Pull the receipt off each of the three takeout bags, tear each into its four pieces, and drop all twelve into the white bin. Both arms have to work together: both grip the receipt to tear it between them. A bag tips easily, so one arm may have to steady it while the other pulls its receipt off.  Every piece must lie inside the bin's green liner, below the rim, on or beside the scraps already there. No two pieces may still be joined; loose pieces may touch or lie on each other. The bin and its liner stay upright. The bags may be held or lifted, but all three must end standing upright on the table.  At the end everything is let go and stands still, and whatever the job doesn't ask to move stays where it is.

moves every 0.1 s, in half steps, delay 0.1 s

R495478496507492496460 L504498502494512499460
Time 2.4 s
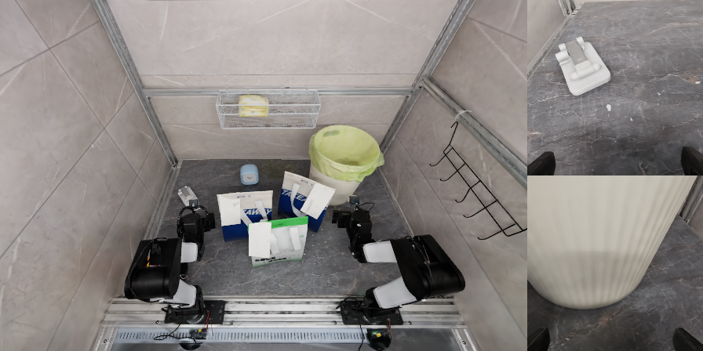C550 R594704374512535593599491490094 L430711370477547585597509521095

R493456493513486494460 L508496502488524496460
R483402480533470484465 L526484500478552490460
R475354471549456476485 L541464498472576485475
R463322467561446469492 L564450478468598475484
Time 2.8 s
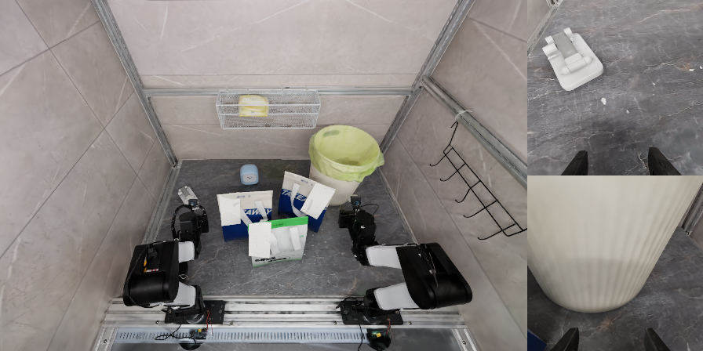C550 R593697372507528596599488497047 L430711370488554583599507509040

R451308467567440463500 L584458450464612468500
R444310474561438457500 L601464413464616461500
R440312483554440454500 L611460388469616451500
R442304506545442455500 L614448374478608443500
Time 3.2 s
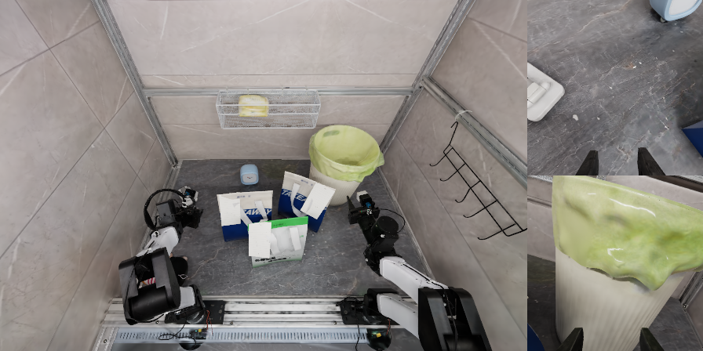C550 R589669368484498599595472515044 L434701368530563571593496464031

R445306518533444455500 L612436370485598434500
R452330533518448458500 L609422373493584429500
R458360545503450460500 L604406380500572425500
R468416546490460466500 L588404400504552431500
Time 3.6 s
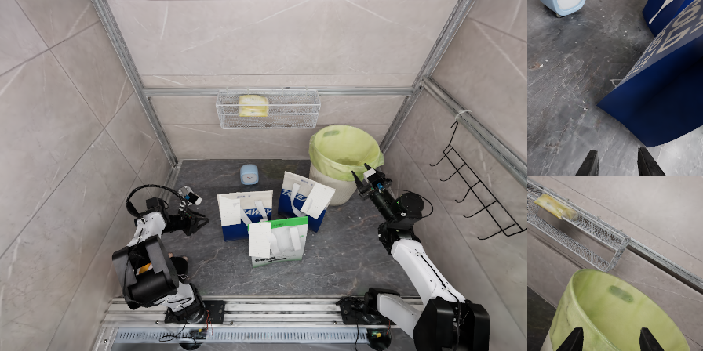C550 R583634373458482589581448527044 L446695354572556542564472428031

R475456539486468474500 L572404419504538439500
R481496519485478483500 L548422449503520456500
R487512506487486491500 L528440473501508468500
R494514499491494496500 L517456485501500478500
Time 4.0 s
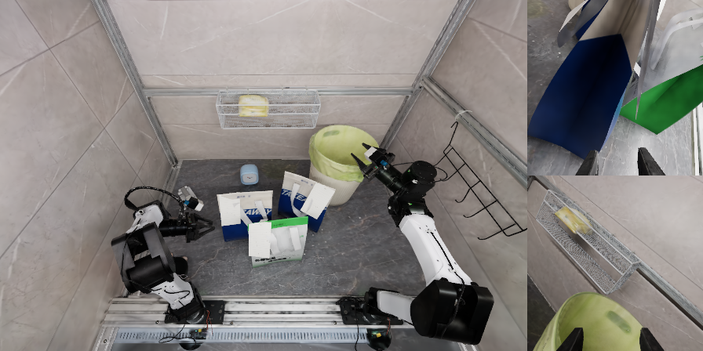C550 R580624380443491582568440541044 L456686343590536524538461416031

R496504498496496498500 L510464494498498482500
L508470497496496486500
R502494499 L506472499494496487500
R502492499 L503478498495496489500
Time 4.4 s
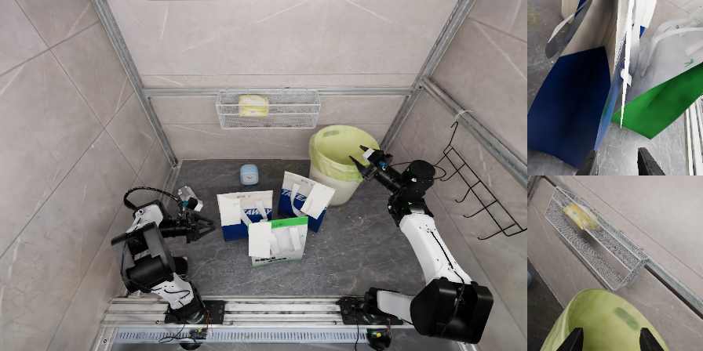C550 R580626380442493581568440543044 L456684343591533524537462415031

R502492499 L503484498495496492500
R500494500 L501492497494498494500
hold
hold
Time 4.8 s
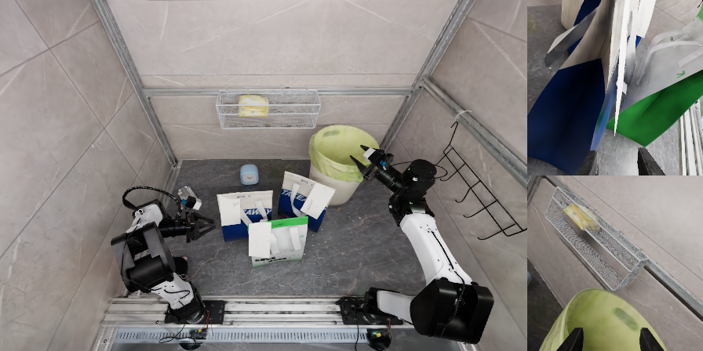C550 R580625379442493581567440543044 L457681342592529525536458417031

hold
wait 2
L513510499502504499500
L528518499501510497500
L541524498501514494500
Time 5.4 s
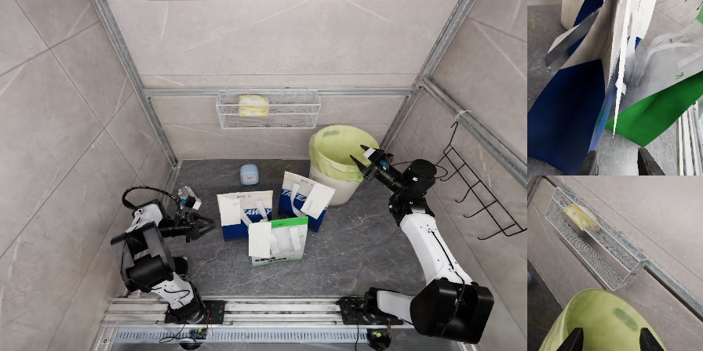C550 R580625379442493581567440543044 L457681342592529525536457417031

L550528497500516493500
L547524499502516492500
L542518502502514492500
L540514501502512492500
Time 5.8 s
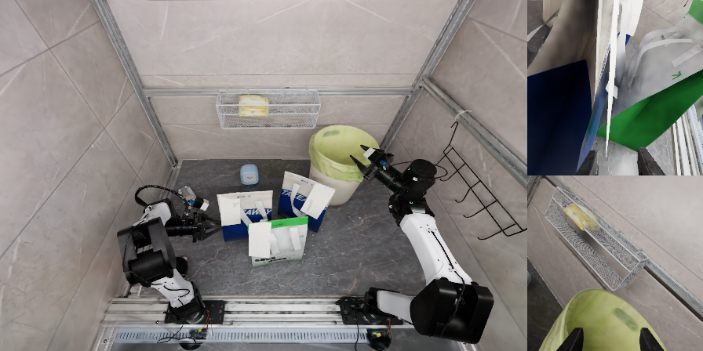C550 R580625379442493581567440543044 L464684342595526517527455415031

L541510498503512493500
L531508497504510495500
L522508498501506494500
L513510499
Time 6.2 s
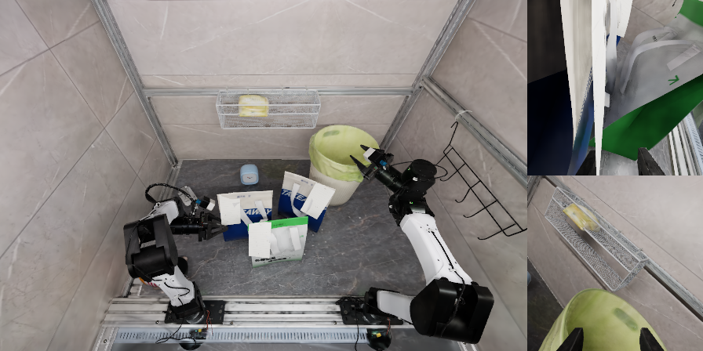C550 R580625379442493581567440543044 L469685342597522511520454413031

L510508496
L510508496502504499469
L508508495503504501469
L508508495501504502489
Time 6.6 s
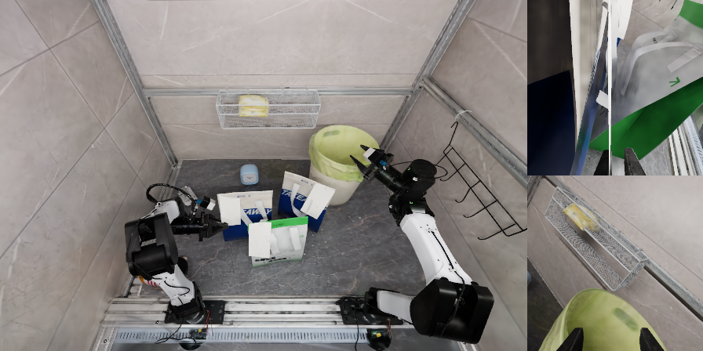C550 R580625380442493581567440543044 L469685343597521511520454413006

L507508496
L504506495
L503506493
L500510493
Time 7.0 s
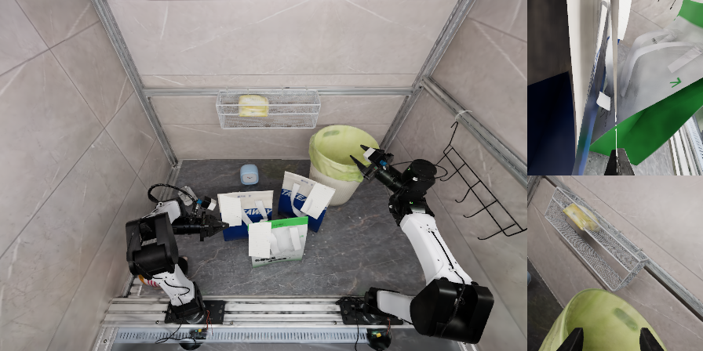C550 R580625380442493581567440543044 L470685343597520511519455413000

L499512494497500502500
L497518495
L493522497
L488518489500496504500
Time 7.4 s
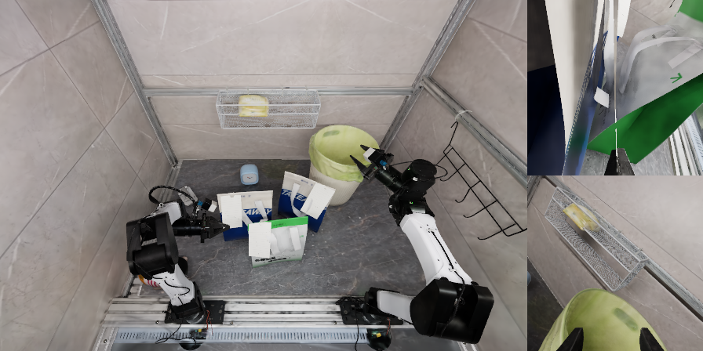C550 R580625380442493581567440543044 L470687342597521511519455413000

L482514478500492507500
L483508480501492506500
L482496483504492507500
L484492486506492506500
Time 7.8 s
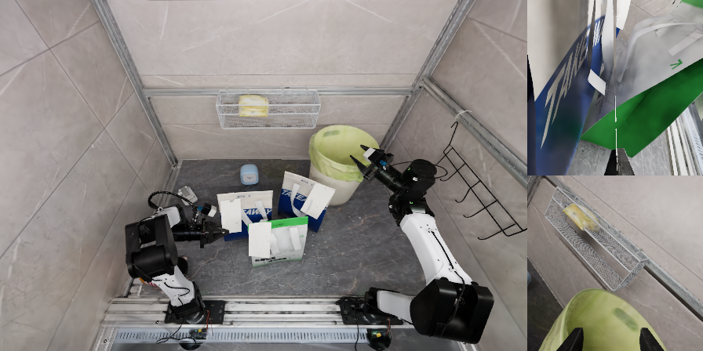C550 R580625380442493581567440543044 L469690338597522512521453414000

L485492483504492507500
L485492483503494505500
L486492485503494505500
L488492484500494504500
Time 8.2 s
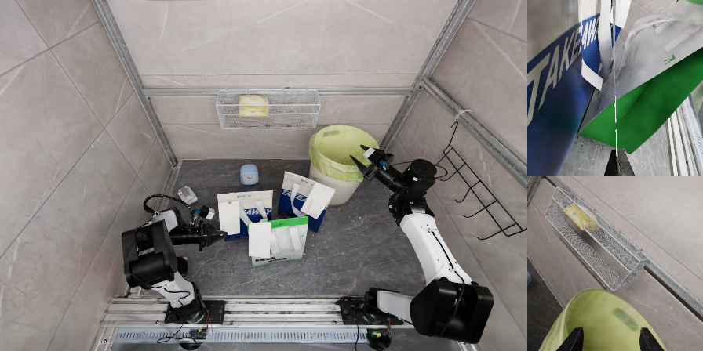C550 R580625380442493581567440543044 L468689336596523515524455414000

L489490483500494504500
L489490486502496503500
L491492489
L493492493
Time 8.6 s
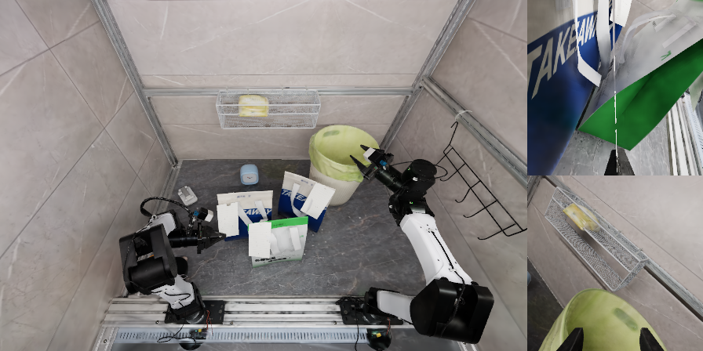C550 R580625380442493581567440543044 L467689334595525517527456414000

L494492494
L494492494
L495492496
L495492496
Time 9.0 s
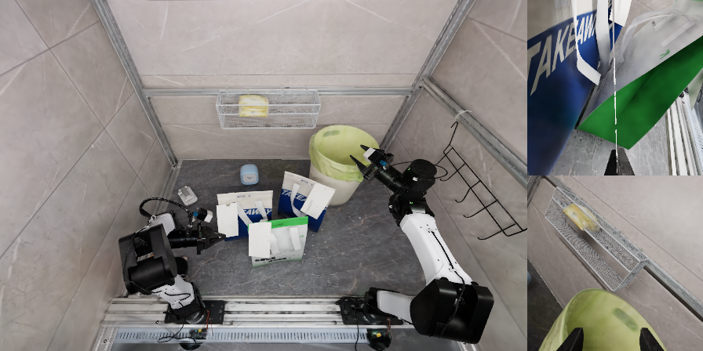C550 R580625379442493581567440543044 L467689334595525517527456414000

L498494497
L497496499
hold
hold
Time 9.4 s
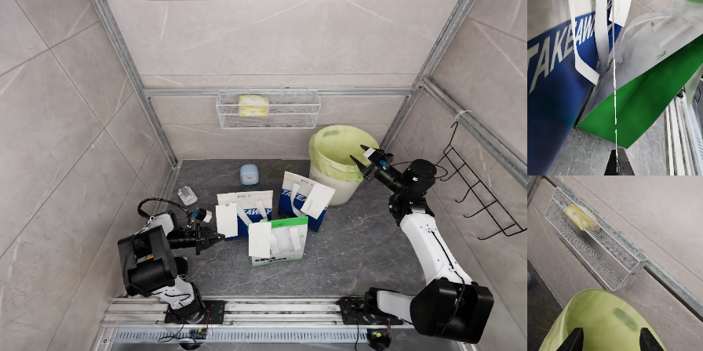C550 R580625379442493581567440543044 L466688333595525518527456415000

hold
hold
R494508509 L506484506511506507500
R486516518 L514468510524512511500
R483520525497502499500 L532422525546526521500
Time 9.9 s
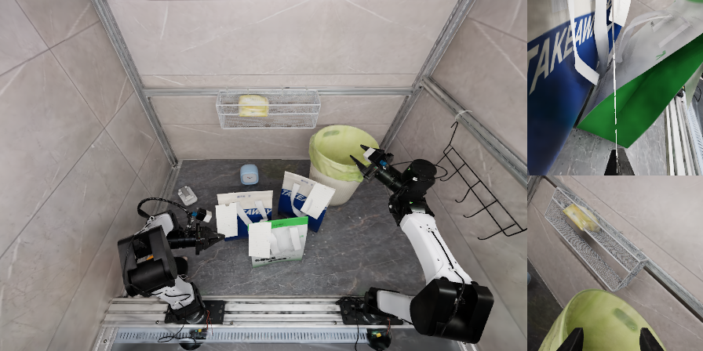C550 R580625380441493581567439543044 L466686334595527518527461412000

R483522525 L547388534560538528500
R490514518 L559360548564542531500
R497506511 L560352554559538529500
R500502504 L565362563552530531500
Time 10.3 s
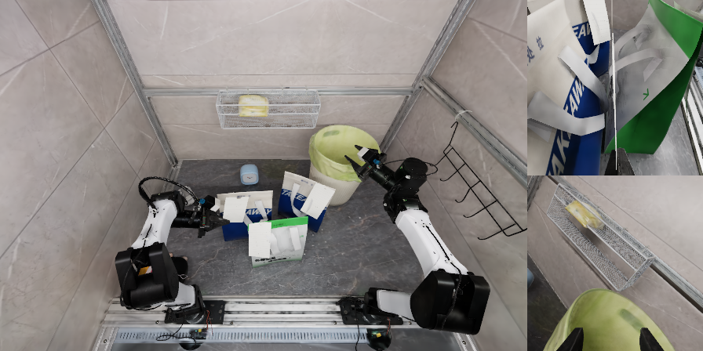C550 R577628383441494581567441545044 L475664342592537509509502400000

L569374572552526534500
L579400597556518536500
L585420621563512536500
L594444642571502531500
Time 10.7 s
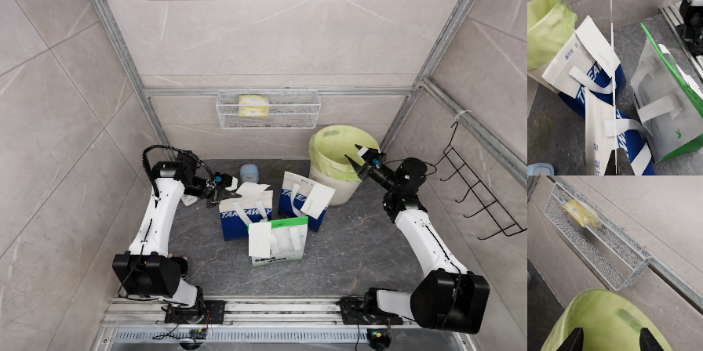C550 R577628383442494581567440543044 L486644350587548508491532406000

L598454660580496526500
L607460671584488518500
L617456679591486509500
R499504498 L629448679595482502500
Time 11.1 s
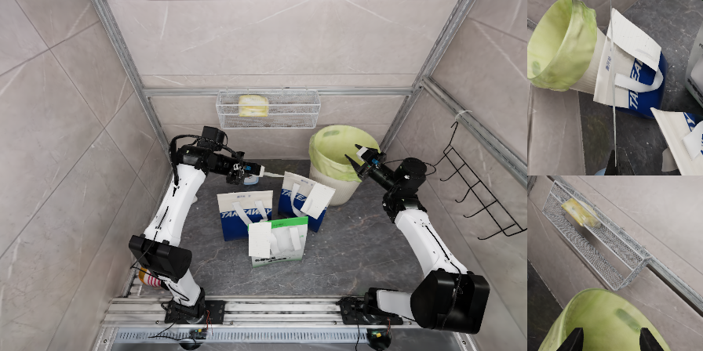C550 R577628384443493582567440543044 L502638368580555523480561423000

L637436676600478494500
L646424668602474486500
L652414660602470478500
L654410647601466472500
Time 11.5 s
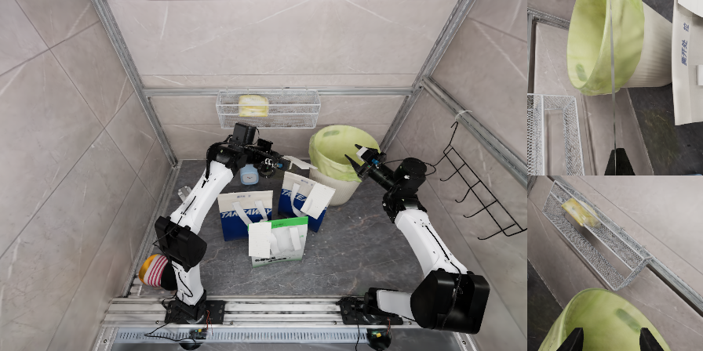C550 R577628384443494582567440543044 L526637391576542549480587456000

L652408636599462466500
L619414607585464466500
L587416582569466466500
L541418550550474471500
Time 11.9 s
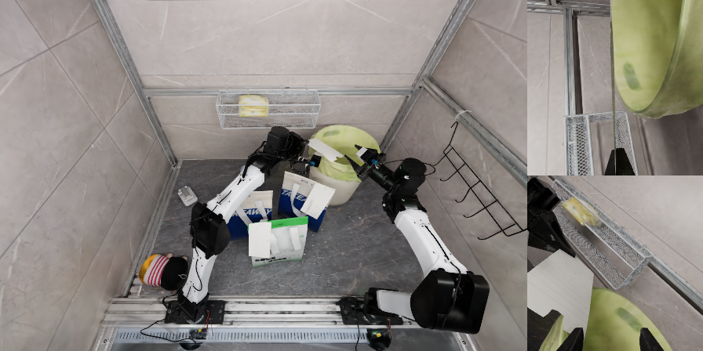C550 R577628384443494582567440543044 L549637407572518567489598486000

L515416528538484474500
L500426514528490477500
L503438508522494479500
L504448507519496481500
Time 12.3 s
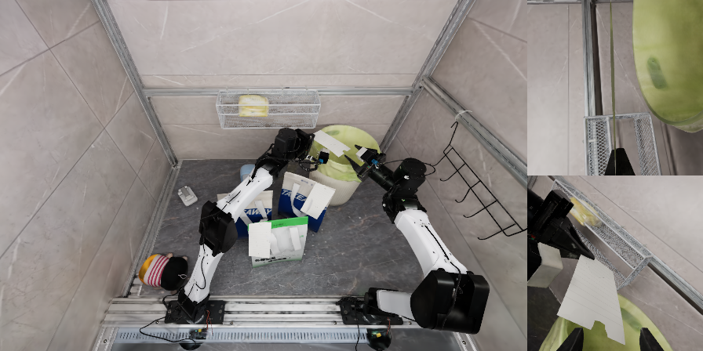C550 R577628384443494582567440543044 L551633410569509572493600494000

L506454506517496482500
L505460504514498484500
L505468504511498488500
L505480504508500490500
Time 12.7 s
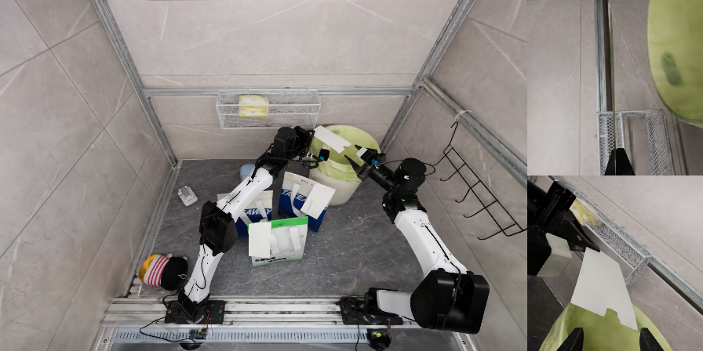C550 R577628384443494582567440543044 L550628411567503574497600499000

L506490501505500492500
L503496501
hold
L502506499
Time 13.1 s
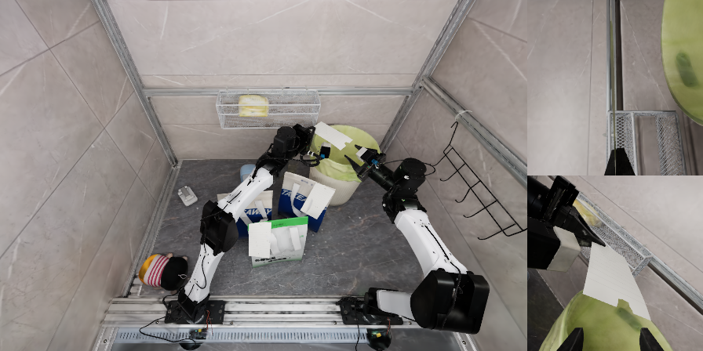C550 R577628384443494582567440543044 L550625411567497574501600503000

L502508499
L502510499
L502510499
L502510499
L502510499
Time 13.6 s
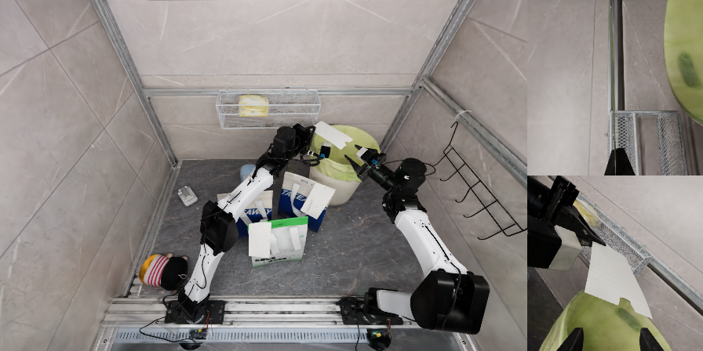C550 R577628383443494582567440543044 L550625411567497574502600503000

L502508499
hold
hold
hold
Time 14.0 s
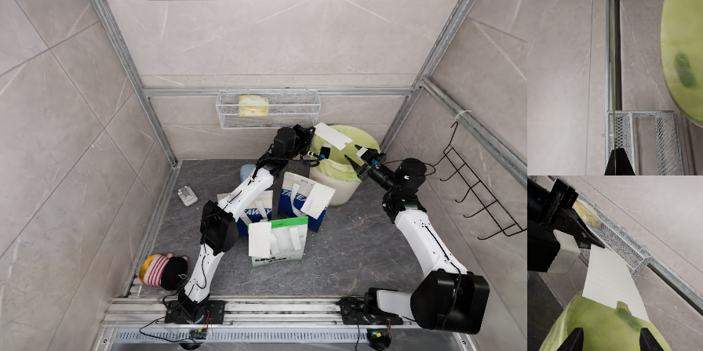C550 R577628383443494582567440543044 L551626411567497574501600502000

R500502500513500483500
R500502500525502465500
R498500501547504435500
R497498502565506412500
R494492509576508398500
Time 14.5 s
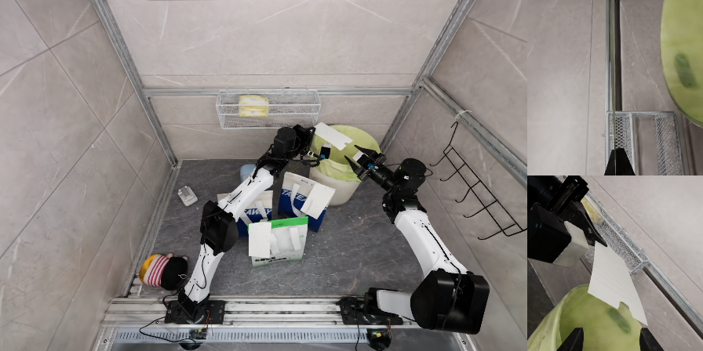C550 R577628383442494581556424534044 L551626411567497574501600502000

R489486516582510394500
R478486533567508415500
R470484550551506438500
R468482565532506461500
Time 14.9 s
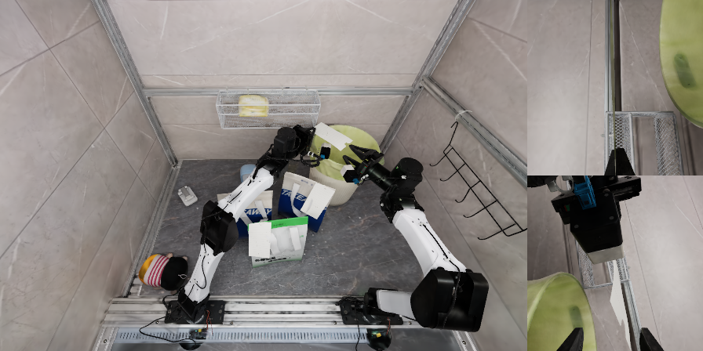C550 R574628384440494579517402505044 L551627411567498574501600502000

R471480570521508477500
R483482556516508488500
R495486541510508494500
R505490527507508496500
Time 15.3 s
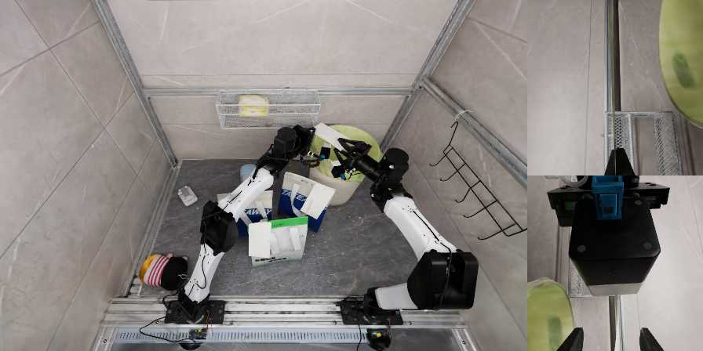C550 R567628392438494578505400496044 L551627411567498574501600502000

R508486521507508496500
R506486517507506496460
R505488516505506497460
R505490516503504498479
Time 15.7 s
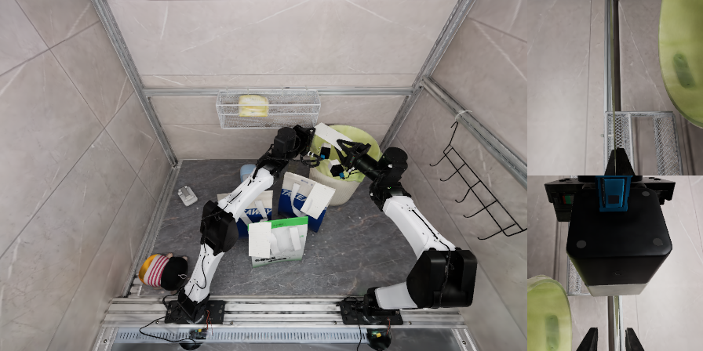C550 R568627393439494579504400495012 L551627411567498574501600502000

R505492516 L500496500
R507492515 L500496500
R506492510 L502496499
R507494507503504501500 L502496496500504500540
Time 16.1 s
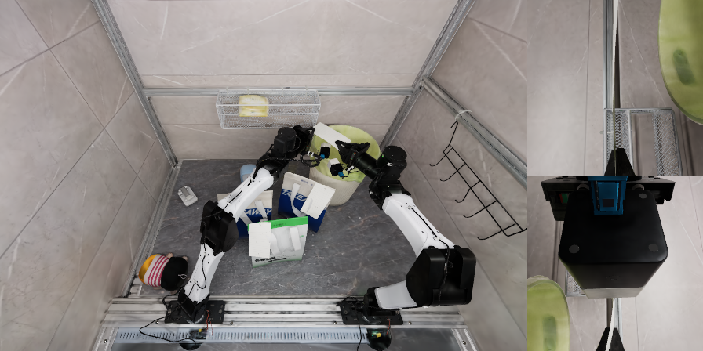C550 R567627394439494579503400495001 L550627412565498576501600502000

R509494506503506501500 L504496495500504500540
R507496503 L504496495500504500527
L500496500
L498494501
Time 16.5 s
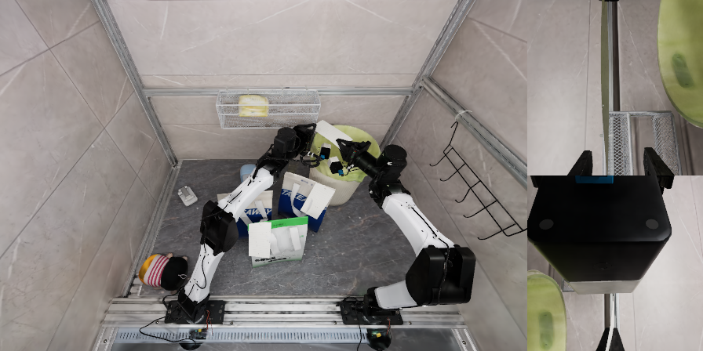C550 R568626395442493581503400493001 L551627411567499574500600501040

R496502498 L498494501
R496502498 L497494502
R499506498 L486494490
R502508499496498500500 L476494477
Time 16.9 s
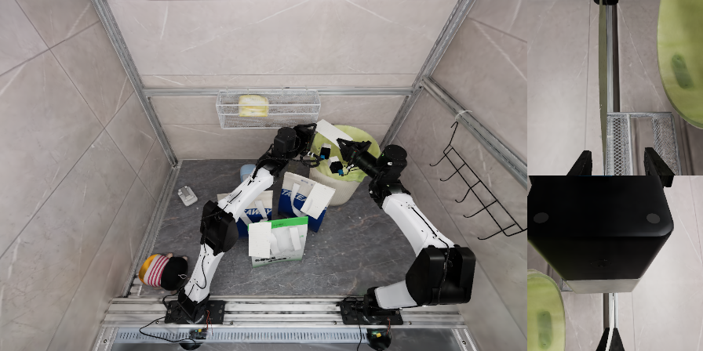C550 R568625395442492581503400493001 L551627411567499574500600501040

R518518503470510509500 L466494465493498488500
R536526505446520520500 L457470454487500475500
R546520506425526547500 L470446464465500444500
R549512500417526571500 L486436478445502419500
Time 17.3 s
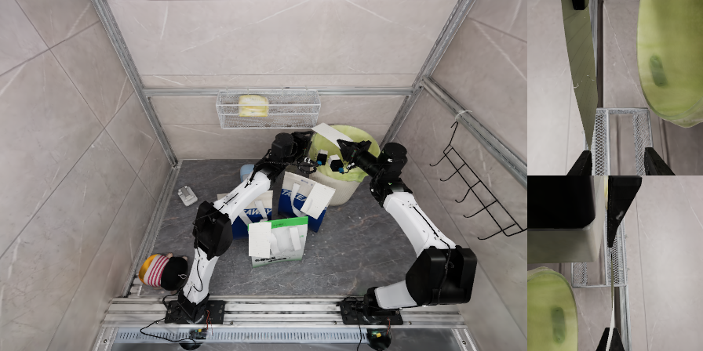C550 R570627396445500584507400505001 L548633407567505574502600492040

R533506496420516598500 L501442490427504402500
R516498495427508617500 L508452495416506397500
R501484497437498629500 L517464497408508395500
R491468496446490636500 L523488502402510396500
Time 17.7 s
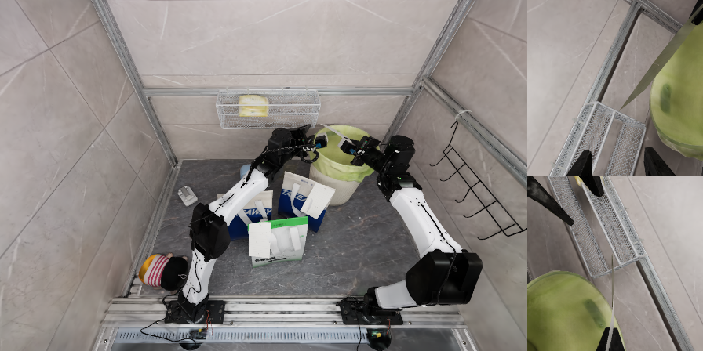C550 R576626397452507587548419534001 L547622405568497573544582463040

R487458499452484639500 L530514507395512401500
R485464498452478639500 L532530510392514403500
R485476502445476638500 L532532510389514402500
R489482505441476636500 L531528509391512401500
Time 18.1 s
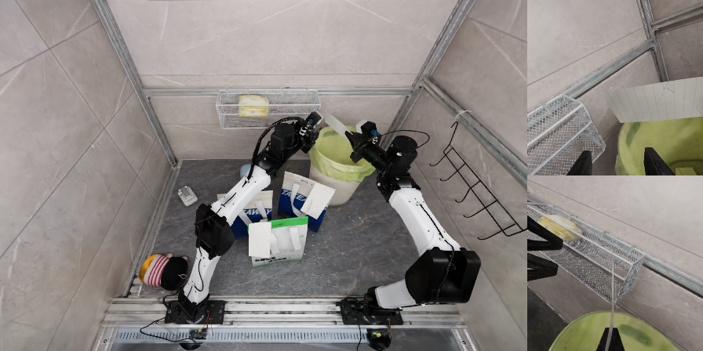C550 R575619398448493585583472548001 L550618405570495572570527434040

R494488509434480631500 L532524506396512405500
R497498514427482628500 L534524505401512411500
R494514520421486625500 L525526506428508439500
R494524528417490623500 L518528505454504465500
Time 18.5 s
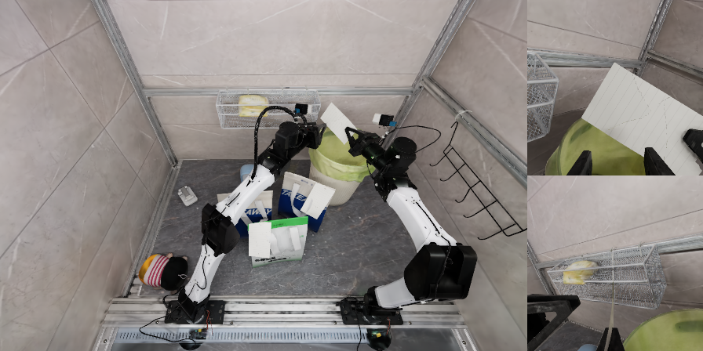C550 R575616399449485585576539553001 L554618405571496570564463433040

R488532529412492619500 L509528506475502483500
R486540530408492617500 L507522507486500492500
R479550527411492606500 L507522507493500497500
R474558523415492598500 L507522507
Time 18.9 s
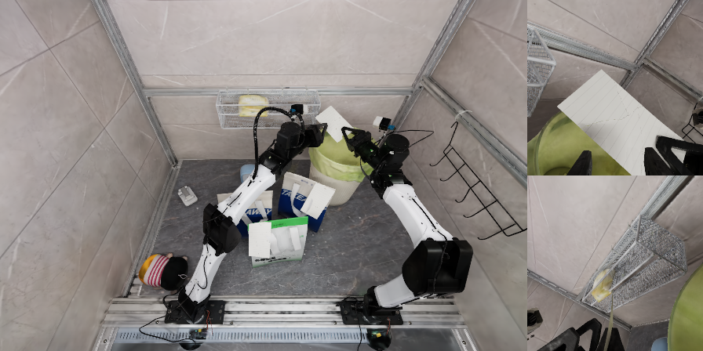C550 R573620403452492587537588529001 L555619405571497570558446439040

R479548516438494567500 L506520506
R486532509460496542500 L506520506
R495514503479500523500 L506516506
R496502500490500511500 L505508504
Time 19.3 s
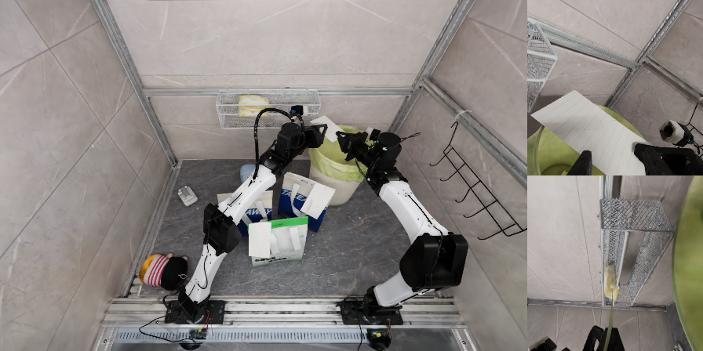C550 R570626406451501587505600501001 L556621406571499570558445440040

R494500499494500506500
R494500499 L497494499
R494500499 L496490498
L496492498
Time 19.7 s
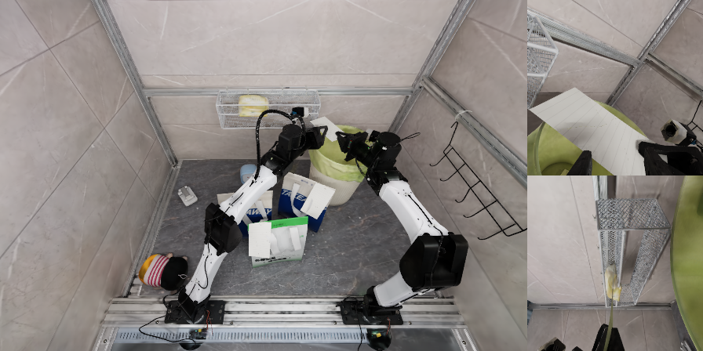C550 R570626405451502587502600499001 L556623406572499570558445440040

L496488498
L496488498
L496488498
L496488498
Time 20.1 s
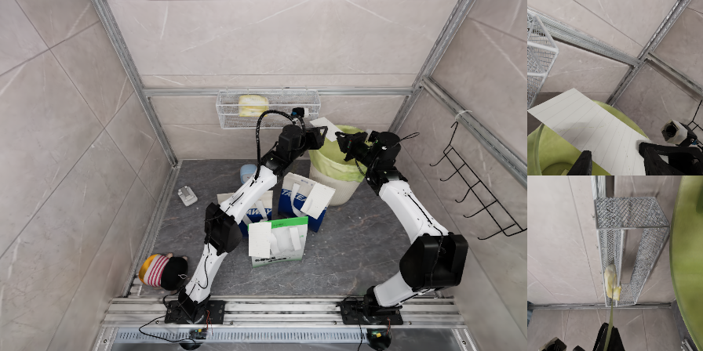C550 R570626405451502587502600498001 L556623406572499570558445440040

L496488498
L496492498484502482500
L495494496465502463500
R491496489 L495498496435504434500
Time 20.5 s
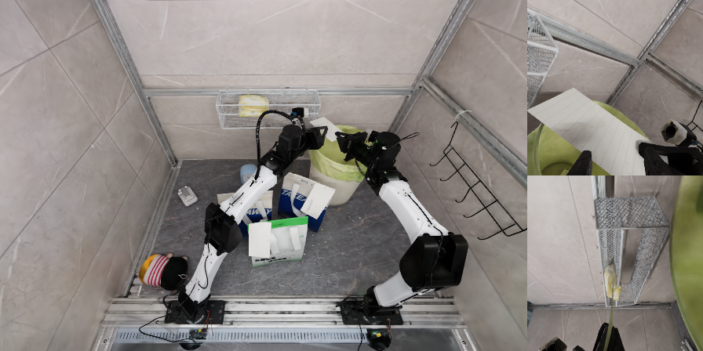C550 R570626405451502587502600498001 L556623406572499570557442441040

R480492479502502499500 L493504497413506410500
R467492466502504499500 L491502496401506399500
R463492452503506501500 L489494493401506395500
R478494457503508501500 L486474490426504416500
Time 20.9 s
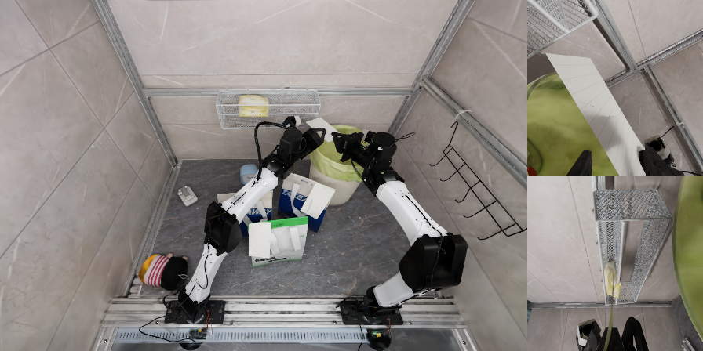C550 R565626404451502587502600498001 L557629407571502570529409472040

R495496470503508501500 L484460489453502440500
R508498486502506499500 L485456488477500463500
R511504491 L485460488488500477500
R508504490 L486464490495500484460
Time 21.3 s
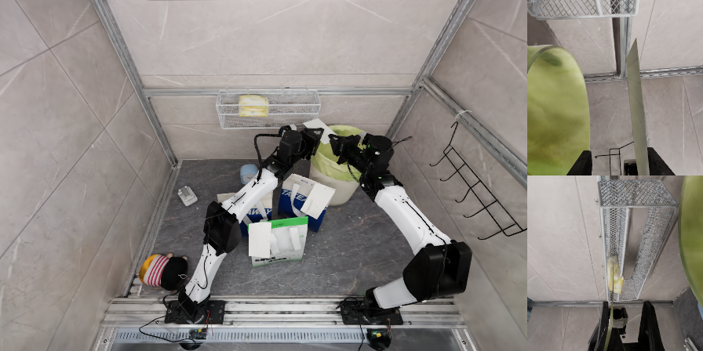C550 R562625400453502588502600499001 L557629407571500570504400496040

R507504489 L486468490498500489460
R507502489 L486472490499500491481
R508492490 L489482493
R505492492 L492484495
